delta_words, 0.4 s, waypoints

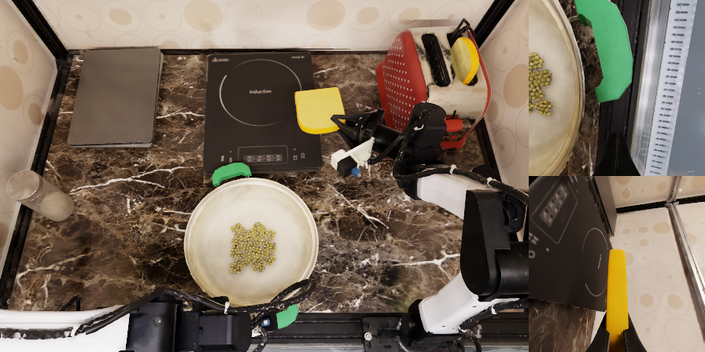R 152 688 429, -83 18 53, -9 -98 20, 11. L -66 759 19, 34 94 5, 11 1 -99, 0. Camera 847, -1 92 40, 100 1 0

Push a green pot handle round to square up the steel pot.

R right 23 up 39 away 8 tipnear 10 cw 11 tipleft 9 close 1 L right 12 down 22 away 2 tipright 1
